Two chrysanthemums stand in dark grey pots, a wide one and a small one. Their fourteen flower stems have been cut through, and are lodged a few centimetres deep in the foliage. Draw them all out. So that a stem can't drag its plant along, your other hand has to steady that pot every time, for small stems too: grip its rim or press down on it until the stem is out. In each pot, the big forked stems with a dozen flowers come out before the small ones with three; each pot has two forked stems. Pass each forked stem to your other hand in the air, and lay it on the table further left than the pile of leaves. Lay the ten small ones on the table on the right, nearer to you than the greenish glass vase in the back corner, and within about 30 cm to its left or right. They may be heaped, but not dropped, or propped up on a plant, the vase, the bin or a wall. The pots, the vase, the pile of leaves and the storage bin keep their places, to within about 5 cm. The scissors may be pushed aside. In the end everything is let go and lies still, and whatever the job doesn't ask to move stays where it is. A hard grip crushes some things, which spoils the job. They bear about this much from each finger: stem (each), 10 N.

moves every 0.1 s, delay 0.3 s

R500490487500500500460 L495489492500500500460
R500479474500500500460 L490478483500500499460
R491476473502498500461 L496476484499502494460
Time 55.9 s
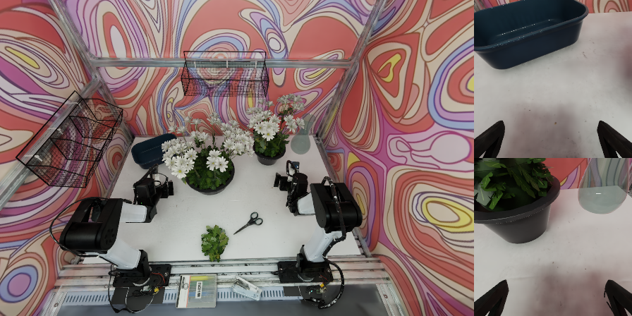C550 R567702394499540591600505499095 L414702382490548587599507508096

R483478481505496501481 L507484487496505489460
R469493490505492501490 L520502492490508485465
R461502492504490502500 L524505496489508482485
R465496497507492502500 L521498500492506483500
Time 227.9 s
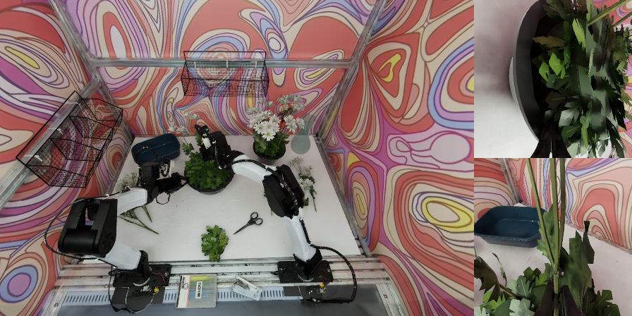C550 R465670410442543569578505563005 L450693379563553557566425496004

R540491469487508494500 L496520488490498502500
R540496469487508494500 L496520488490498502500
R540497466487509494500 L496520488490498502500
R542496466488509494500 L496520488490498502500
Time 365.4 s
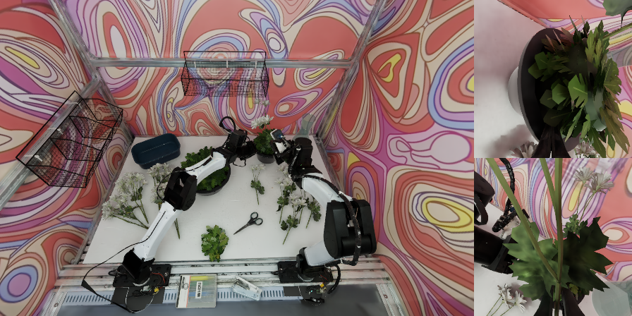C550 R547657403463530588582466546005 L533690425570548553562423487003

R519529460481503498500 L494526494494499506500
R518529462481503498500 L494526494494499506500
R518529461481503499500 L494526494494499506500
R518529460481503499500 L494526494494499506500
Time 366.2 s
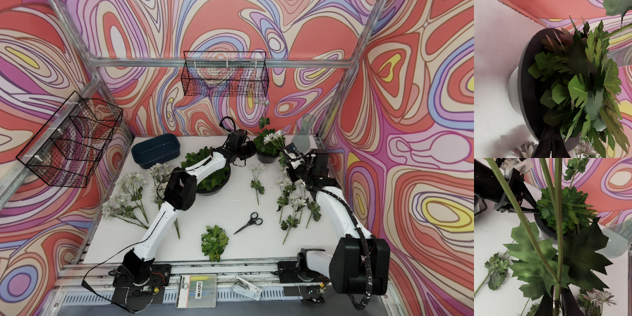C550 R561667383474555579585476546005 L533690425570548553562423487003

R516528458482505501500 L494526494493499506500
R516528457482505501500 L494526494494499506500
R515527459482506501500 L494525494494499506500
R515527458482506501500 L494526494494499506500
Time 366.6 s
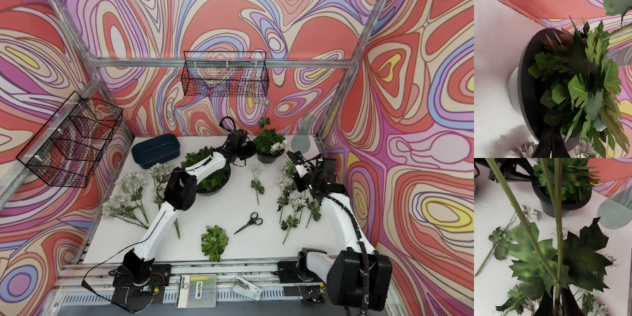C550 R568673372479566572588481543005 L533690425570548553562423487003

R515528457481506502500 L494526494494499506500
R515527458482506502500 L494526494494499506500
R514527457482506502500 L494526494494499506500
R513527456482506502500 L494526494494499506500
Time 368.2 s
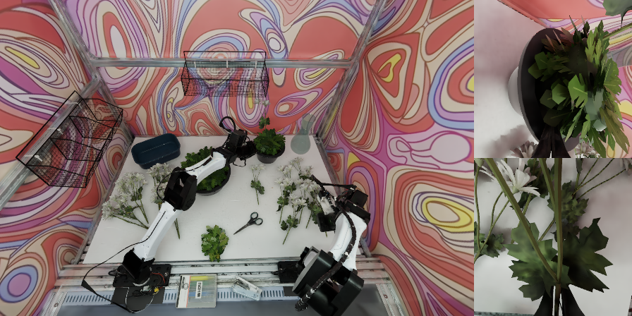C550 R592699328499596529599497512005 L533690425570548553562423487003

R498514499 L494526494494499506500
R497514498 L494526494493499506500
R497513498 L494526494494499506500
R497512498 L494526494494499506500
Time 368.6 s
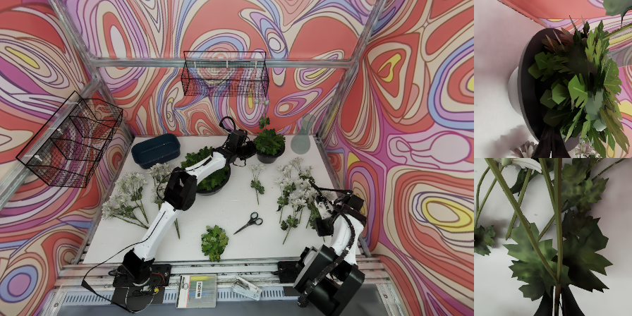C550 R592705327498596527599498513005 L533690425570548553562423487003

R497510498 L494526494493499506500
R496510497498499503500 L494526494494499506500
R496509497498499503500 L494526494494499506500
R496508497498499503500 L494526494494499506500
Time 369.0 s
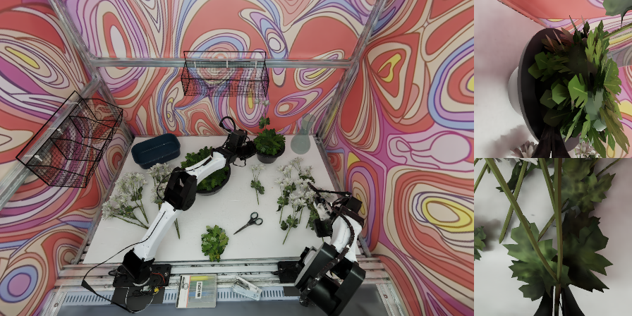C550 R592708328498596527599498513005 L533690425570548553562423487003

R495506496498500503500 L494526494494499506500
R495505496498500503500 L494526494494499506500
R495504496498500503500 L494526494494499506500
R495504496498500503500 L494526494493499506500
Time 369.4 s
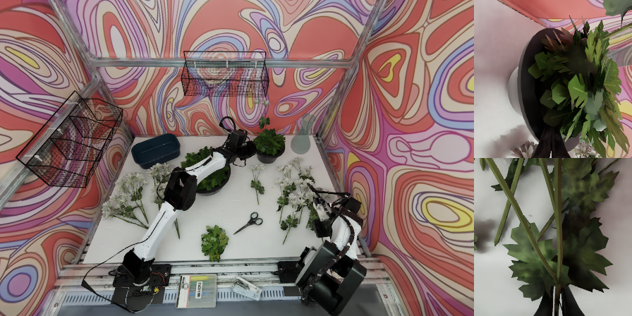C550 R592709328499596528599498513005 L533690425570548553562423487003

R495504496498500503500 L494525494494499506500
R495503496498500503500 L494526494494499506500
R496502497 L494526494494499506500
R497500498 L494526494494499506500
R497500499 L494526494493499506500
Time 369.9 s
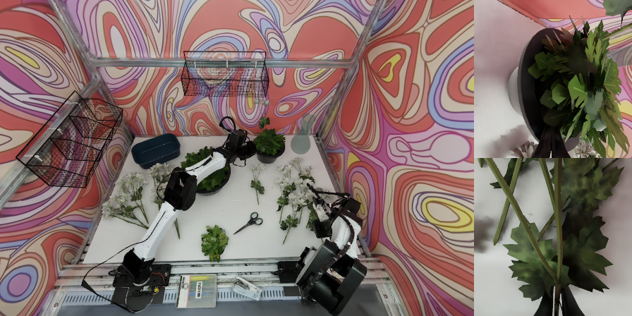C550 R592710327498596527599498513005 L533690425570548553562423487003

R498500500 L494526494494499506500
R498500500 L494526494494499506500
L494526494494499506500
L494526494494499506500
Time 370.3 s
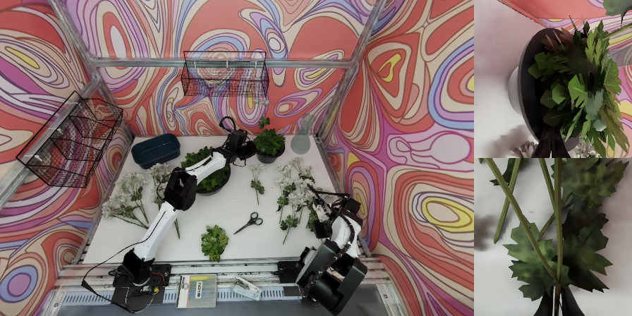C550 R592710327497597526599499513005 L533690425570548553562423487003

L494526494493499506500
L494526494494499506500
L494526494494499506500
R500499501501500500519 L494526494494499506500
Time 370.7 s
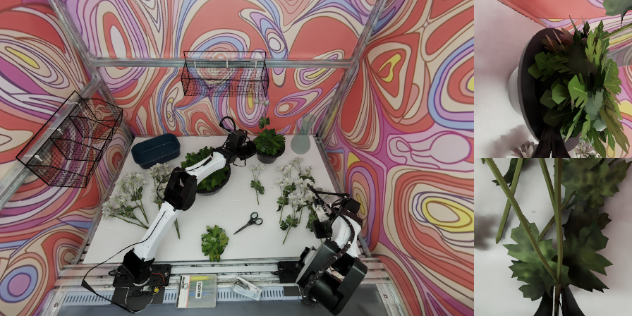C550 R591710327496597526599500513005 L533690425570548553562423487003

R500499501501500500519 L494526494494499506500
R501499500500500499511 L494526494494499506500
R501500500 L494526494494499506500
L494526494494499506500
L494526494494499506500
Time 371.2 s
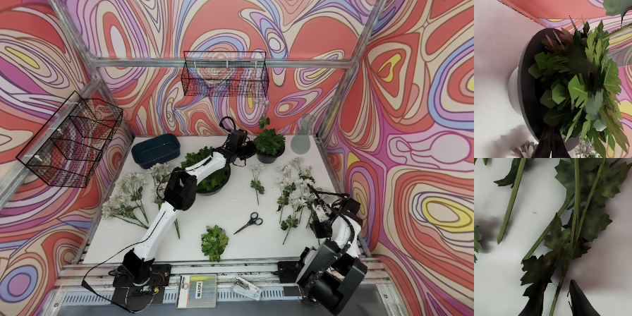C550 R591710327496596526599501514023 L533690425570548553562423487003

R502481495 L494526494494499506500
R502462491 L494526494494499506500
R501455496501499499500 L494526494494499506500
R499459501502498500500 L494526494493499506500
R490474512504496503500 L494526494494499506500
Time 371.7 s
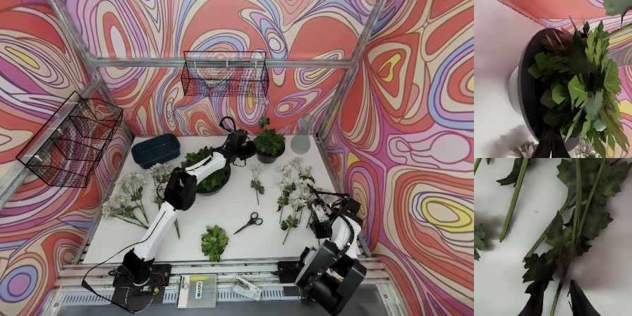C550 R591707326496596526599501513023 L533690425570548553562423487003

R484482524506496505500 L494526494494499506500
R485484530508496504500 L494526494493499506500
R487484538511498503500 L494526494494499506500
R490483544514499502500 L494526494494499506500
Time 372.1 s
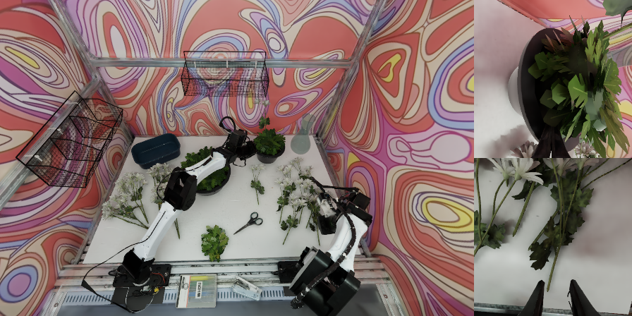C550 R591697328498595530599498515023 L533690425570548553562423487003

R492483546515500502500 L494526494494499506500
R493481549516500502500 L494526494494499506500
R492479553517500501500 L494526494494499506500
R492479551516500501500 L494526494494499506500
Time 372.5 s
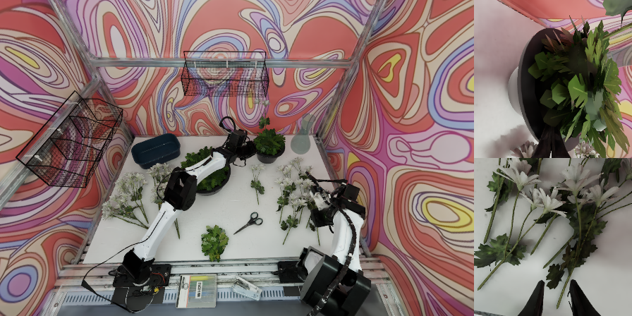C550 R585695336492593536598501521023 L533690425570548553562423487003

R491477553517500501500 L494526494494499506500
R491476554518501502500 L494526494493499506500
R491476552517500502500 L494526494494499506500
R490474553518500502500 L494526494494499506500
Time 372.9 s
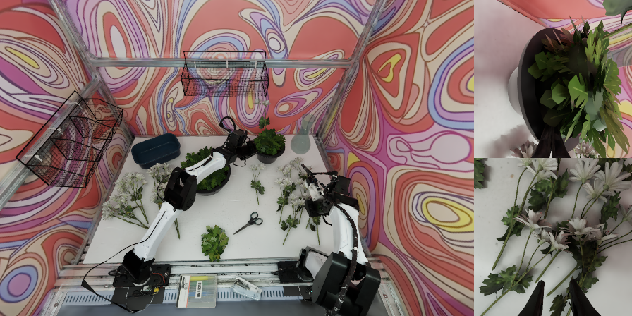C550 R581692347488589544597500525023 L533690425570548553562423487003

R489472555519500502500 L494526494494499506500
R488472553518500502500 L494526494494499506500
R488471554518501503500 L494526494494499506500
R487470555519501503500 L494526494493499506500
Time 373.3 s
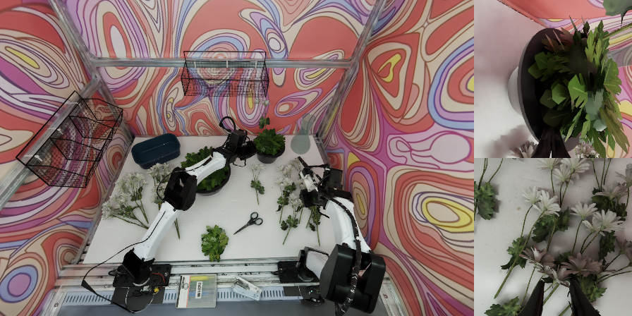C550 R577689359486583553596500527023 L533690425570548553562423487003

R488471552519501503500 L494526494494499506500
R487470553519501503500 L494526494494499506500
R486468555520501503500 L494526494494499506500
R487468553519501503500 L494526494494499506500
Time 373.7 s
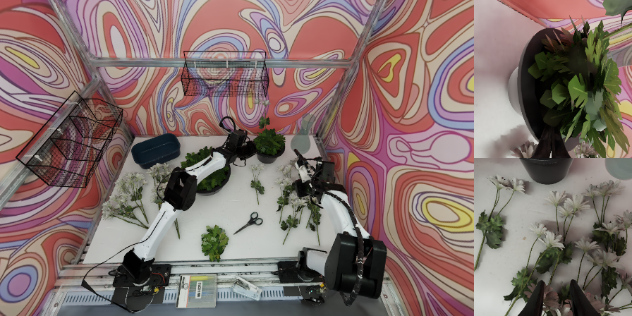C550 R571686371482577562596500528023 L533690425570548553562423487003

R487467554520501503500 L494526494494499506500
R486466555521502503500 L494526494493499506500
R486466552521502503500 L494526494494499506500
R486465553521502503500 L494526494494499506500
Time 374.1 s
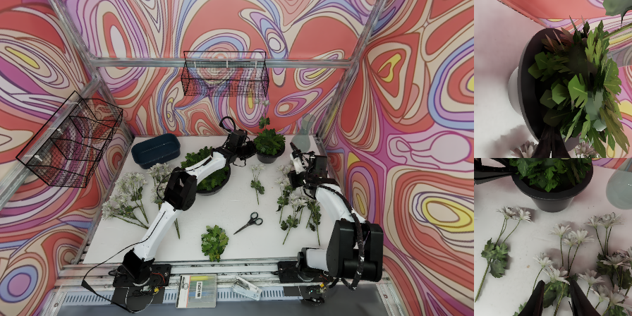C550 R566683382478569569595500530023 L533690425570548553562423487003

R486463554522503504500 L494526494493499506500
R487463552522503504500 L494526494494499506500
R485463551523503504500 L494526494494499506500
R484462552524503505500 L494526494494499506500
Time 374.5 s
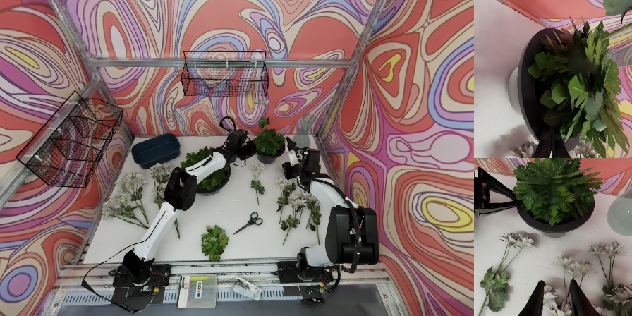C550 R561680394476560576595500531023 L533690425570548553562423487003

R485462550523503505500 L494526494494499506500
R484462551523503505500 L494526494494499506500
R484461552523503505500 L494526494494499506500
R485463549522503505500 L494526494493499506500
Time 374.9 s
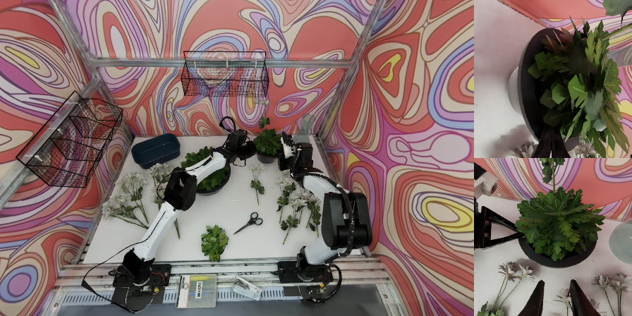C550 R555676406473548583595499531023 L533690425570548553562423487003

R486470549519503504508 L494526494494499506500
R489476546516503504508 L494526494494499506500
R490479543514503503505 L494526494494499506500
R492484537511503503500 L494526494494499506500
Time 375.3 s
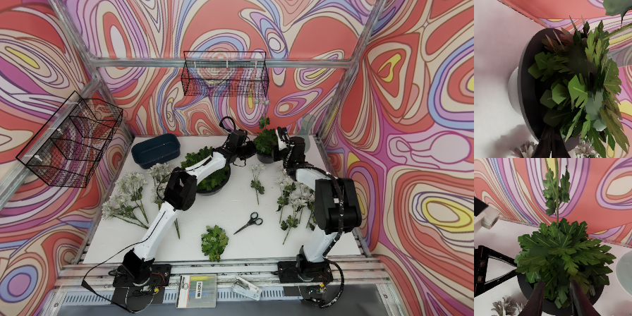C550 R549673420472535589595498531027 L533690425570548553562423487003

R493485531510503502500 L494526494494499506500
R494486527509503502500 L494526494494499506500
R495487523508503502500 L494526494494499506500
R496488521507502502500 L494526494494499506500
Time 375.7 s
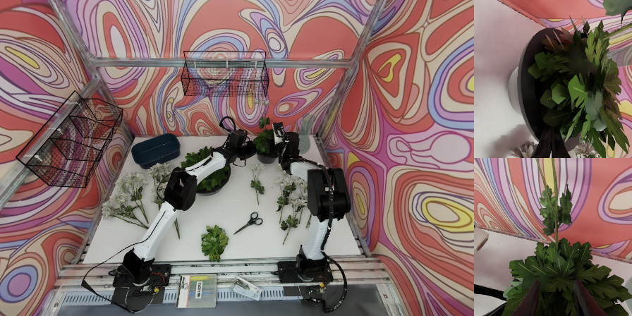C550 R547673429472530591595498530031 L533690425570548553562423487003

R496488519507502502500 L494526494494499506500
R496489518507502502500 L494526494494499506500
R496490517506502502500 L494526494494499506500
R495491518506502501500 L494526494494499506500
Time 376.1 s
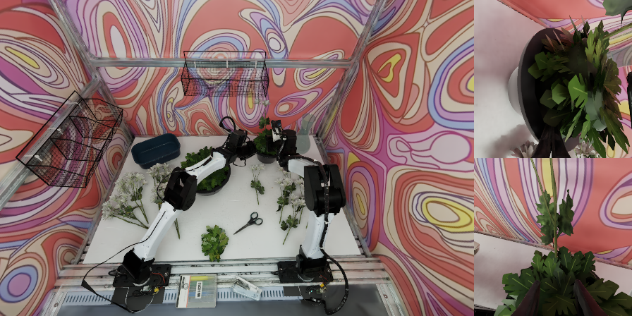C550 R545673434472529591595498530031 L533690425570548553562423487003

R496489516507502501500 L494526494494499506500
R496490513506502501500 L494526494494499506500
R497490510506502501500 L494526494494499506500
R498489509506502501500 L494526494493499506500
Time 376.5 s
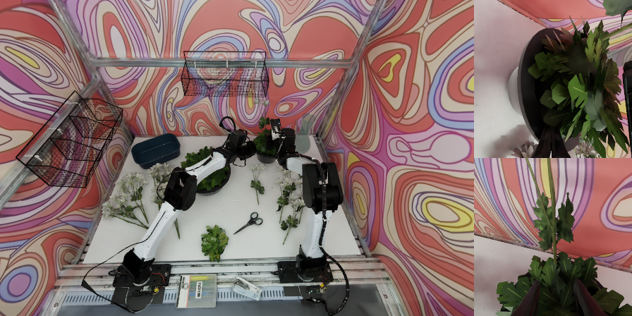C550 R545673437472528592595498530031 L533690425570548553562423487003

R498488509506502501500 L494526494494499506500
R498488509506502501500 L494526494494499506500
R498489508505502501500 L494526494494499506500
R499492505504501501500 L494526494494499506500
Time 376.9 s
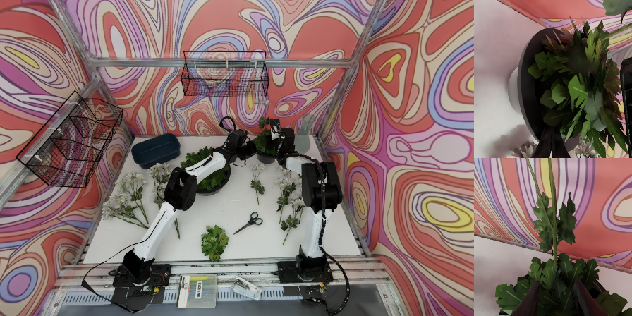C550 R545674438472528592595498530031 L533690425570548553562423487003

R500495503 L494526494494499506500
R501498501 L494526494494499506500
L494526494494499506500
L494526494494499506500
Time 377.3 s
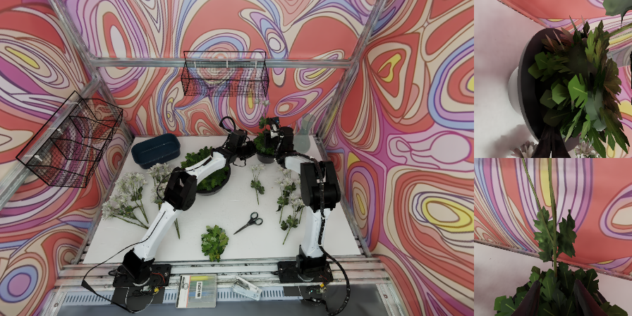C550 R544671440473524593596497528031 L533690425570548553562423487003

L494526494494499506500
L494526494494499506500
L494526494494499506500
R498505507 L494526494494499506500
R496508514500500499500 L494526494494499506500
R496507513 L494526494494499506500
R495508512500500498500 L494526494494499506500
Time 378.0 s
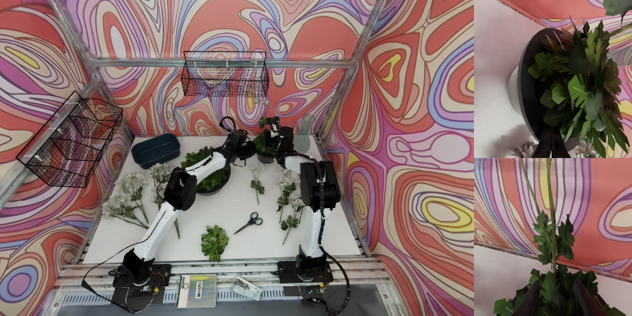C550 R544671440473523594596497528031 L533690425570548553562423487003

R494505511 L494526494494499506500
R494503512 L494526494494499506500
R495504509500499497500 L494526494494499506500
R496505506 L494526494494499506500
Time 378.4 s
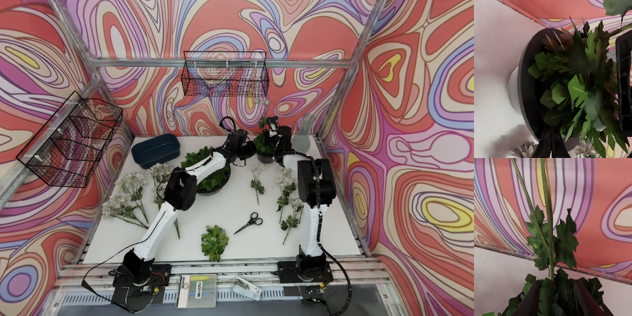C550 R543673445474523594596497528031 L533690425570548553562423487003

R496505506 L494526494493499506500
R496505507 L494526494493499506500
R496507506 L494525494494499506500
R496508504497500498485 L494526494494499506500
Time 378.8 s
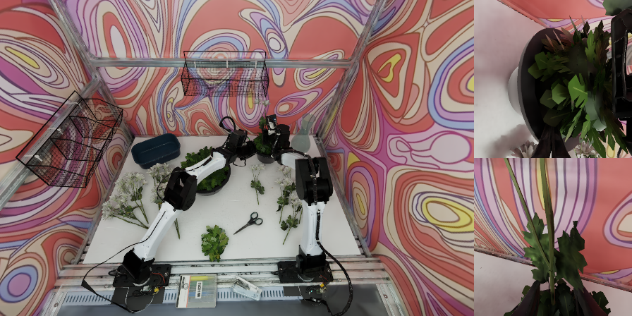C550 R542673448473522594596496528031 L533690425570548553562423487003

R496509503497500498485 L494526494493499506500
R497508501497499498492 L494526494494499506500
R498507500498499498500 L494526494494499506500
R498507499497499498500 L494526494494499506500
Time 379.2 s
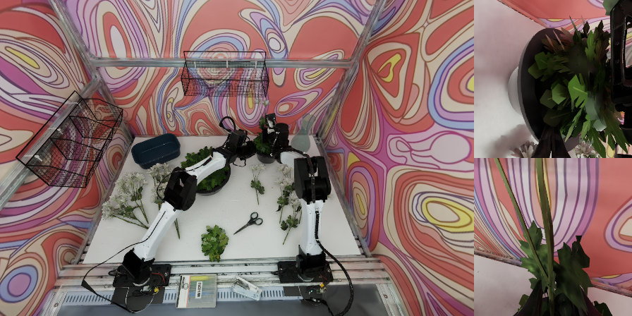C550 R541673450473521594596496528021 L533690425570548553562423487003

R498507499498499498500 L494526494494499506500
R498506499 L494526494494499506500
R498506499 L494525494494499506500
R498506499 L494526494494499506500
R498504499 L494526494494499506500
R498503499 L494526494494499506500
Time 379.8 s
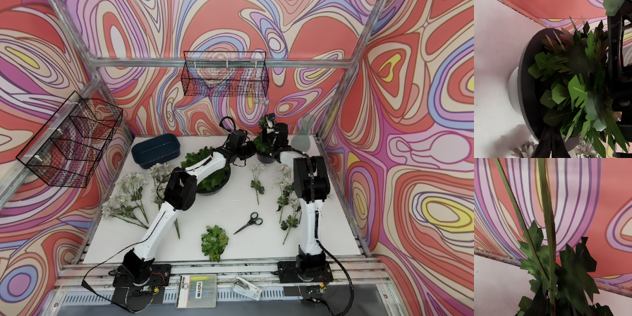C550 R541674451474522594596495528017 L533690425570548553562423487003

L494526494493499506500
L494526494494499506500
L494526494494499506500
L494526494494499506500
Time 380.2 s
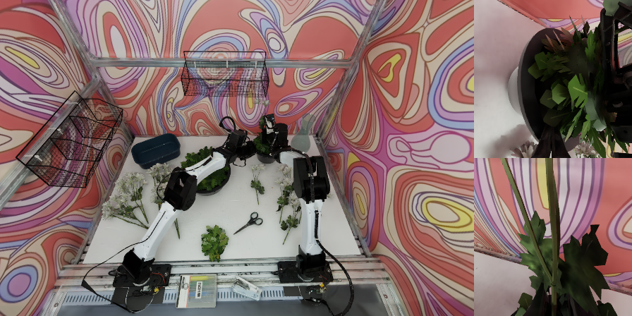C550 R541675451473523594596494529017 L533690425570548553562423487003

L494526494494499506500
R501500500500500501490 L494526494494499506500
R501499500500500501490 L494526494494499506500
L494526494494499506500
L494526494494499506500
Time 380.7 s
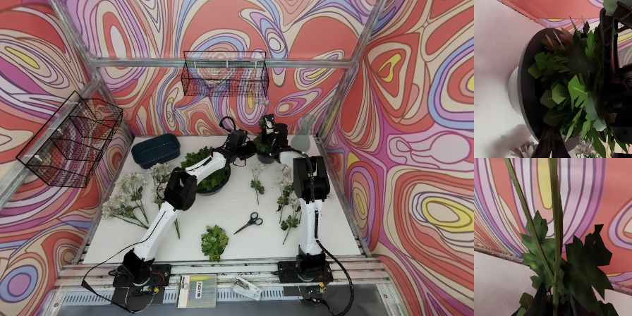C550 R541675451473523594596494529014 L533690425570548553562423487003

L494526494494499506500
L494526494494499506500
L494526494494499506500
L494526494494499506500
L494526494494499506500
L494526494494499506500
L494526494493499506500
L494526494494499506500
L494526494494499506500
L494526494494499506500
R499494500 L494526494494499506500
R499488501 L494526494494499506500
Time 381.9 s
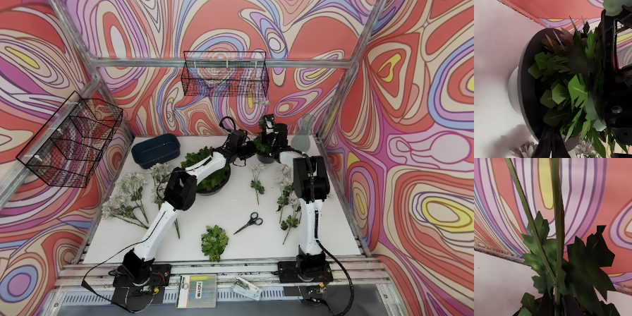C550 R540675451473523593595495529005 L533690425570548553562423487003

R499477501 L494526494494499506500
R499467502 L494526494494499506500
R499461502 L494526494493499506500
R499455502503501500500 L494526493493499506500
R500455501506501500500 L494526493493499506500
R500455501508501500500 L495526493493499506500
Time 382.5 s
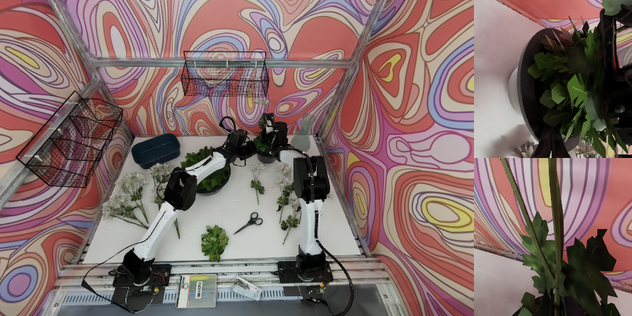C550 R540675451472527592595496530005 L533690425570548553562423487003

R500455501510501501500 L494526493493499506500
R499454501510501501500 L495526493493499506500
R499454501510501501500 L495526494493499506500
R499454501510501501500 L495525494494499505500
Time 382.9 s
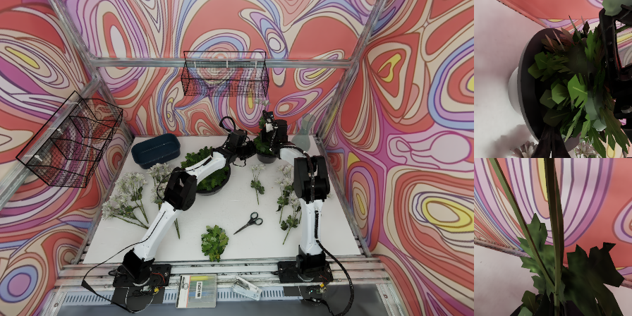C550 R540676451473532591595496530005 L533690425570548553563423487003

R499456501511501501500 L494526494494499506500
R499465501509500501500 L495526494494499505500
R500485500504500500500 L495526493494499505500
R499503501 L494526494494499505500
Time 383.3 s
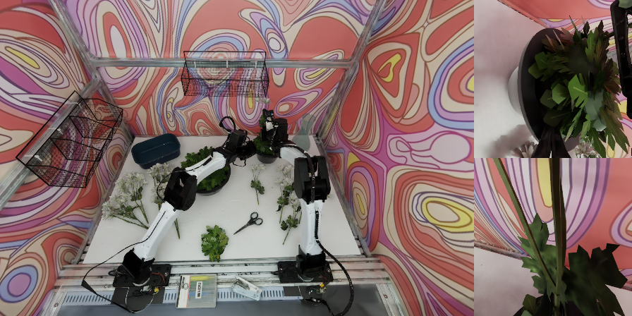C550 R540668451473528592596495529005 L533690425570548553563423488003

R498503500 L494526494494499505500
R498502500 L494526493493499506500
R498503500 L494526493493499506500
R498502500 L494526493493499506500
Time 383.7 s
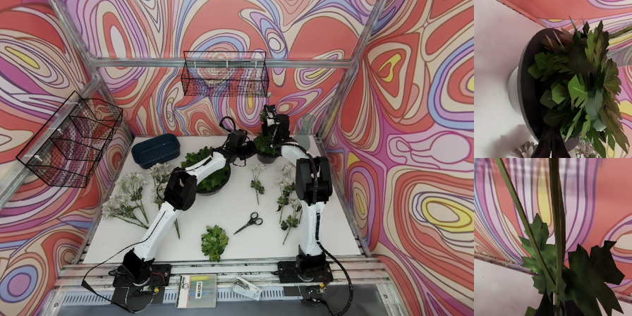C550 R541664451474524593596495528005 L533690425570548553562423487003

R499502500 L494526493493499506500
R499502501 L494526493493499506500
R499502501 L494526493493499506500
R499502501 L494526493493499506500
R499502501 L494526493493499506500
R499502501 L494526493493499506500
R499502501 L494526493493499506500
R499502501 L494526493493499506500
R499502500 L494526493493499506500
R499502501 L494526493493499506500
L494526493493499506500
R499503501497500493500 L494526493493499506500
R500504501494500485500 L494526493493499506500
R500505499491500479500 L494526493493499506500
R499506495488499475500 L494526493493499506500
R496508489486497474500 L494526493493499506500
R493509485484495472500 L494526493493499506500
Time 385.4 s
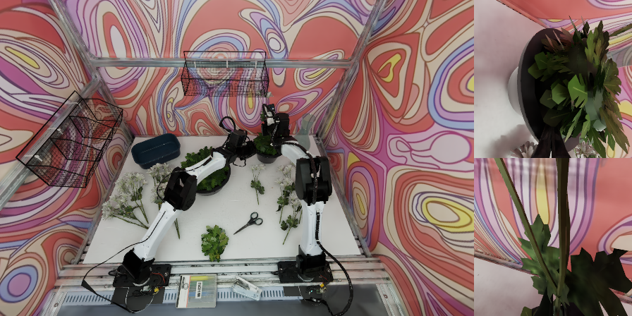C550 R542663452478529593596487527005 L533690425570548553562423487003

R489510477482493472500 L494526493493499506500
R485511470479492472500 L494526493493499506500
R483511458478492476500 L494526493493499506500
R481511447476493480500 L494526493493499506500
